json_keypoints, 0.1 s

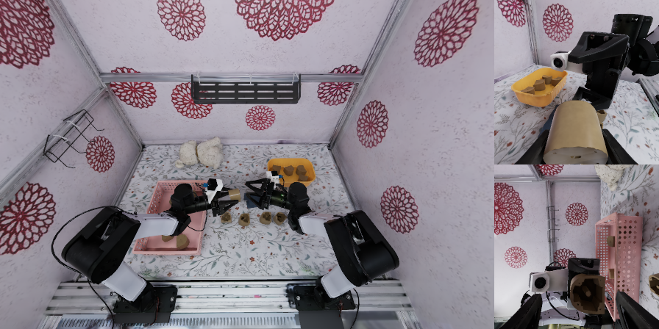R 326 -53 193, 34 94 -1, -1 -1 -100, 72. L 310 9 171, 26 -96 -7, -96 -27 6, 45. Camera -52 -41 799, 64 -1 -77, -1 -100 0
{"right": {"points": [284.8, -165.8, 194.4, 326.8, -52.7, 238.5, 325.5, -53.6, 147.0]}, "left": {"points": [278.5, 124.2, 179.7, 279.2, 0.1, 173.0, 341.3, 17.5, 168.9]}}

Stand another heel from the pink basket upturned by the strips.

{"right": {"points": [285.3, -165.2, 196.0, 326.6, -52.0, 240.7, 325.9, -52.8, 148.8]}, "left": {"points": [280.8, 121.5, 194.2, 288.5, -0.8, 192.6, 336.8, 12.5, 192.3]}}
